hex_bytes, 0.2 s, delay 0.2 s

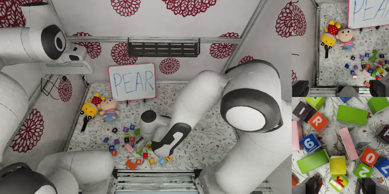R 16 816 329, 0 100 0, 71 0 71, 53. L -314 420 454, 0 100 0, 100 0 2, 78. Camera 888, 0 77 64, 100 0 0

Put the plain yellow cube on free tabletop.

7FE8048368008008004FF800800800800800800000
